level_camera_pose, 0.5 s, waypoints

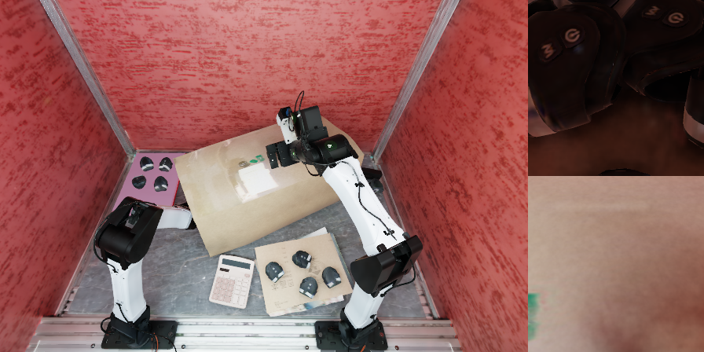R 65 541 548, -31 66 68, 91 0 41, 90. L -99 850 537, 67 60 44, 56 -2 -83, 54. Camera 878, 1 77 64, 100 -1 0
R516635387469566568591500541090 L475713384567560544556498417054

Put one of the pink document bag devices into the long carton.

R516635387469566568591500541091 L477712385568559544555498417066
